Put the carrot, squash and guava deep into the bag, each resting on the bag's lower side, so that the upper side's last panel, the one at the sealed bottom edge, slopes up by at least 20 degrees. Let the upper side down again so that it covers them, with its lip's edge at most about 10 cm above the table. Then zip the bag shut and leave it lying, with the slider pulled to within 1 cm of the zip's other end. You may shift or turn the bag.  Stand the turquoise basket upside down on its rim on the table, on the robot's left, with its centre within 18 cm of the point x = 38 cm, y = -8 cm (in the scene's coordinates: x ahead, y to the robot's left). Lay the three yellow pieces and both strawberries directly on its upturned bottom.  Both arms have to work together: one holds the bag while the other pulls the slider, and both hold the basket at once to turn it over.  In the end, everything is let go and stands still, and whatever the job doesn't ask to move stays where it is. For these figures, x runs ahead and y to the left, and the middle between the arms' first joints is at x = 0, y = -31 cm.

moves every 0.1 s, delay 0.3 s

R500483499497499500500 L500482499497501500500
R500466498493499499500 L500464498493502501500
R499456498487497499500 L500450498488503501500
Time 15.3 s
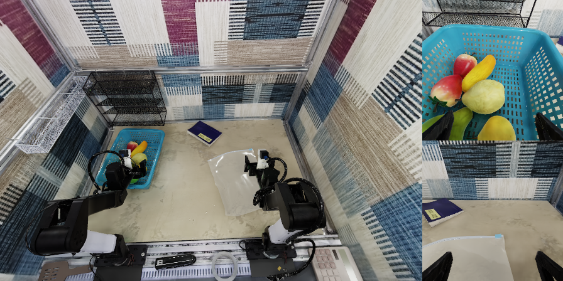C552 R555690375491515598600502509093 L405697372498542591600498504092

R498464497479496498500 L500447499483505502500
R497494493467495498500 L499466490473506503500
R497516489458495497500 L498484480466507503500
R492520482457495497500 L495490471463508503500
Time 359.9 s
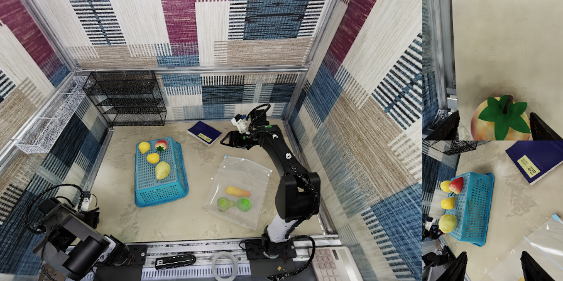C552 R517667377428563528569565532060 L363716303481596519598518510079

hold
hold
L500500499500500501495
L500500499500500501495
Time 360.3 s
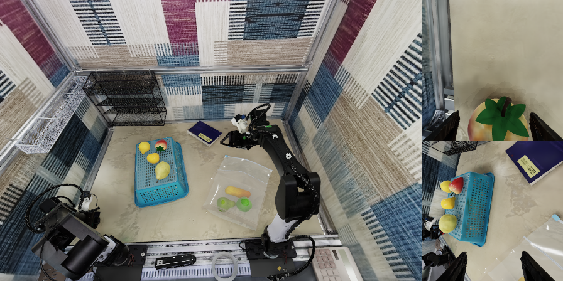C552 R517667377428563528569565532060 L364716303481596519598517511079

L500500499500500501492
L500499500500500501492
L499499500500500501492
L500499501500500501492
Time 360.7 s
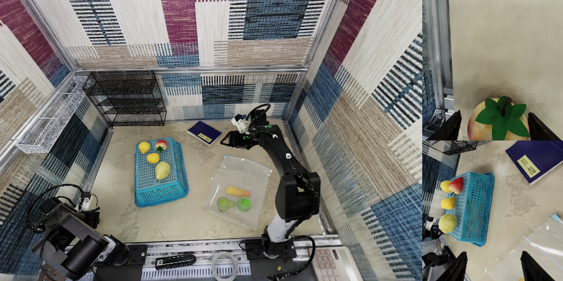C552 R517667377428563528569565532060 L364717302481597518598517511073

L499499500501500500492
L500499500501500500492
L500499500500500500492
L500499501500500500492
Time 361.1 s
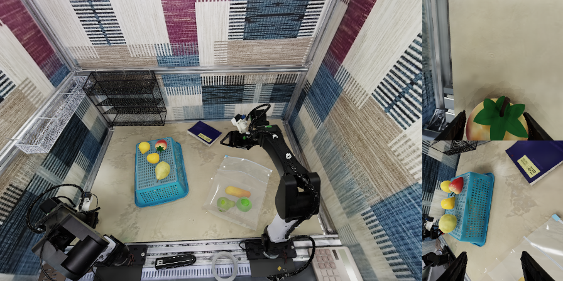C552 R517667377428563528569565532060 L364717303481596518598518511061

L500500500500500500492
L500500500500500500492
L500500500500500500495
L500500500500500500495
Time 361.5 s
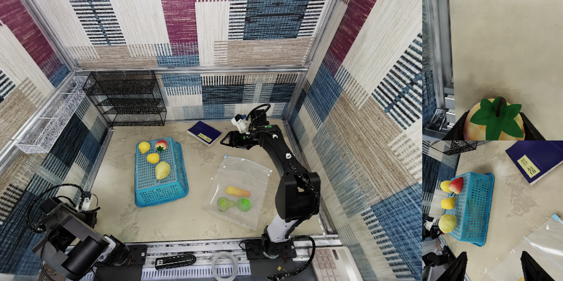C552 R517667377428563528569565532060 L364716303480596518598518511053

L501477498500500500506
L503453497
L509433501500506500500
L516427504500511499500
